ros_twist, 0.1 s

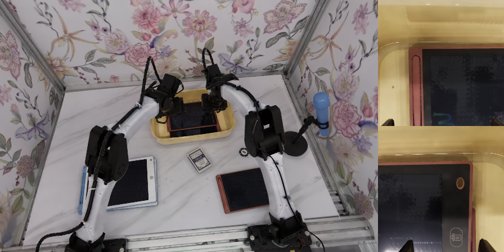R 526 -144 48, 30 10 -95, 2 -100 -10, 50. L 512 28 77, 49 -11 -87, 3 -99 15, 76. Camera -84 -14 847, 55 -3 -84, -8 -100 -2

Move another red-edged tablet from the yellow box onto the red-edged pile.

right_twist: {linear: {x: 0.000, y: 0.000, z: 0.000}, angular: {x: 0.00, y: 0.00, z: 0.00}}
right_gripper: {position: 0.050}
left_twist: {linear: {x: 0.000, y: 0.000, z: 0.000}, angular: {x: 0.02, y: 0.03, z: -0.03}}
left_gripper: {position: 0.077}
